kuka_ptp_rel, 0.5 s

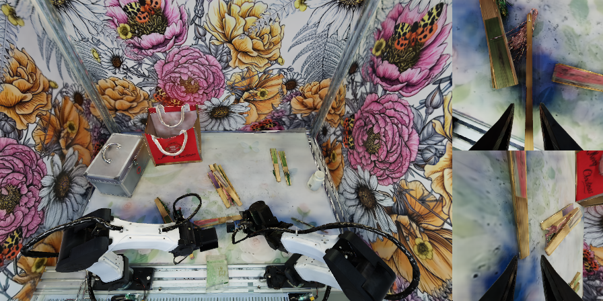R joints 38 67 12 10 -2 -64, 215 -130 33, 54 46 -70, 77 5 63, 35. L joints -74 93 49 -50 -23 -98, 125 95 34, 37 17 -92, 38 -92 -2, 39. Camera -134 -59 878, 65 -1 -76, -1 -100 0

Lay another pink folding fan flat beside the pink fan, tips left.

R: PTP_REL {A1 -1.26, A2 -6.54, A3 8.57, A4 -18.13, A5 -2.05, A6 0.54}
R: GRIP(36.0)
L: PTP_REL {A1 0.21, A2 -0.03, A3 0.02, A4 0.06, A5 0.24, A6 0.46}
L: GRIP(23.7)
